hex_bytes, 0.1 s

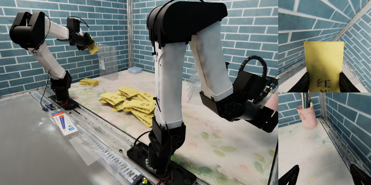R 412 281 489, 80 37 48, 48 10 -87, 92. L -320 121 1114, 22 27 94, 84 -54 -4, 51. Camera 377, 0 39 92, 100 0 0

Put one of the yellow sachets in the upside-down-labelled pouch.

80080080080080080000086585182D76E87D86F958
